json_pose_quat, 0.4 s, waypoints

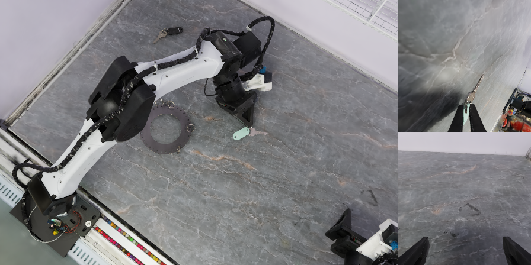R 374 -311 62, 89 6 -45, 7 -100 1, 90. L 440 46 21, -19 -68 -71, -15 -70 70, 6. Camera 169 7 769, 22 16 -96, 58 -81 0
{"right": {"position": [0.374, -0.311, 0.062], "rotation": [0.014, -0.850, -0.032, -0.525], "gripper": 0.090}, "left": {"position": [0.440, 0.046, 0.021], "rotation": [0.376, 0.919, -0.105, -0.058], "gripper": 0.006}}

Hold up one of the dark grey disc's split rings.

{"right": {"position": [0.375, -0.311, 0.062]}, "left": {"position": [0.440, 0.043, 0.021], "rotation": [0.379, 0.917, -0.108, -0.058]}}
